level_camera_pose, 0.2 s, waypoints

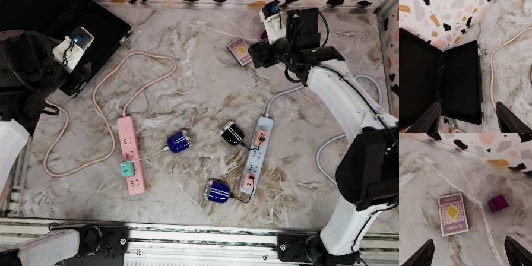R 183 663 418, -25 74 62, 92 -2 40, 83. L -305 554 322, 8 64 77, 69 52 -50, 65. Camera 769, -1 97 23, 100 1 0
R546666354475574562592498540083 L424639330508564577569552450065

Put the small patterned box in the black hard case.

R539671355468580551584500554082 L441640322522566572578533446082
